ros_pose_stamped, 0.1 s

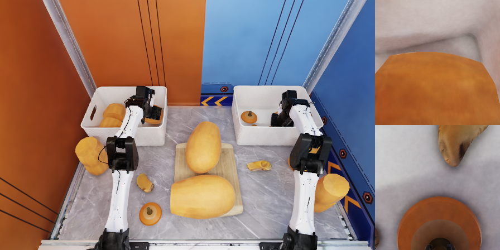R 554 -400 52, 30 -7 -95, -26 -97 -1, 14. L 645 257 66, 58 -11 -81, -21 -98 -2, 82. Camera -129 57 873, 65 1 -76, 0 -100 -1
right_pose: {position: {x: 0.5541, y: -0.4002, z: 0.0521}, orientation: {x: 0.979, y: -0.128, z: 0.158, w: 0.016}}
right_gripper: {position: 0.0137}
left_pose: {position: {x: 0.6445, y: 0.2565, z: 0.0658}, orientation: {x: 0.945, y: -0.105, z: 0.310, w: 0.026}}
left_gripper: {position: 0.0821}

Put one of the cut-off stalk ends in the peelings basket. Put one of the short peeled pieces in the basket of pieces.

right_pose: {position: {x: 0.5573, y: -0.4053, z: 0.0510}, orientation: {x: 0.978, y: -0.131, z: 0.163, w: 0.022}}
right_gripper: {position: 0.0000}
left_pose: {position: {x: 0.6538, y: 0.2436, z: 0.0640}, orientation: {x: 0.937, y: -0.114, z: 0.328, w: 0.040}}
left_gripper: {position: 0.0618}
